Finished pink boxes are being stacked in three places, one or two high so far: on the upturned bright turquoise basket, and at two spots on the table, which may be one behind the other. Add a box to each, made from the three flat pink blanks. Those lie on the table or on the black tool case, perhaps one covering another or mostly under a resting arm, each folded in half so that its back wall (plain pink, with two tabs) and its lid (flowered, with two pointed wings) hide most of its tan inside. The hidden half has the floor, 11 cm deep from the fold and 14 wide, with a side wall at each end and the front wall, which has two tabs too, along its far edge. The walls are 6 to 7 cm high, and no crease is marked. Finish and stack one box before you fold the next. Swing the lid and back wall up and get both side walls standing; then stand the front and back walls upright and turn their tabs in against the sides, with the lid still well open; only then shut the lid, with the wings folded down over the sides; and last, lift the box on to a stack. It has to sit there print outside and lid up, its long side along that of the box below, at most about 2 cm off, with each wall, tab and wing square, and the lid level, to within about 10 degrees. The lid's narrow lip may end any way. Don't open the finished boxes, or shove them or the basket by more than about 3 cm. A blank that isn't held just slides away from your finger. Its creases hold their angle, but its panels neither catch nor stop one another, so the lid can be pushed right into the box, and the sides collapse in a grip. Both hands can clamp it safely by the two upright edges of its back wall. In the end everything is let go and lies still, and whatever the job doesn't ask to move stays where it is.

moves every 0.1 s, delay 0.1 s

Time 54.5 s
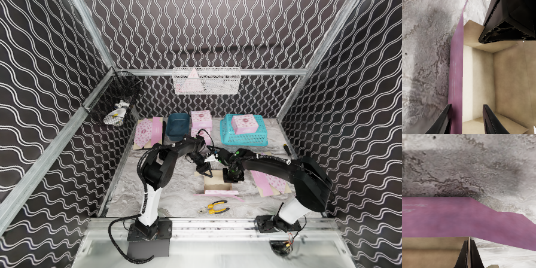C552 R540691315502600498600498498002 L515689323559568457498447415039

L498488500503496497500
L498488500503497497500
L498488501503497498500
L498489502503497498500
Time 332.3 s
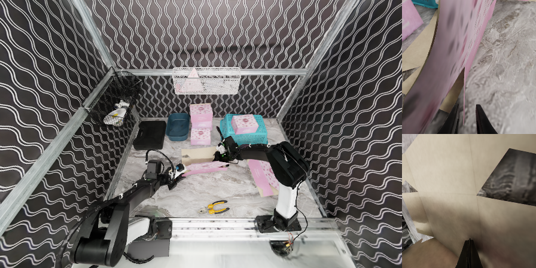C552 R516699347437577507577563494000 L477689322571559538544505410022

R503506495 L502496501504501498500
R503505495 L502496501504501498500
R503505495 L492493490503501498500
R503505495 L482489480503501499500
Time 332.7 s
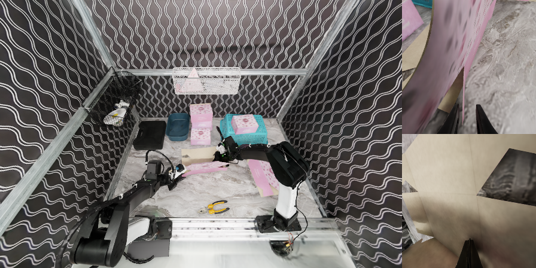C552 R516699347437577507577563494000 L477689321571559538544505410022

R503505495 L483488481503502499500
R503505495 L482484481502504498500
R503505495 L480484479500506497500
R503505495 L474485487495500496500
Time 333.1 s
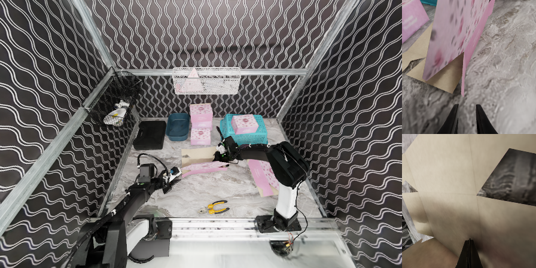C552 R516699347437577507577563494000 L469687317569560541547506412022

R503505495 L476484497492497495500
R503505495 L481488497487495495500
R503505495 L482492495484492494500
R503505495 L484493504483490495500
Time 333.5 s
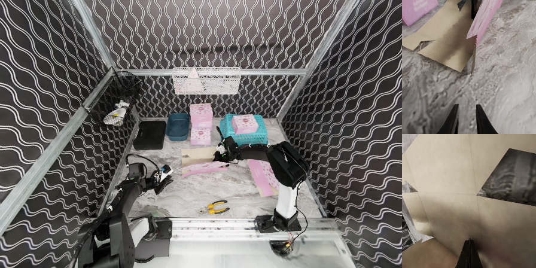C552 R516699347437577507577563494000 L460685316566564540554496416022

R503505495 L485496514482489496500
R503505495 L488499522481487496505
R503505495 L488500525481485497505
R503505495 L490500525481484497500
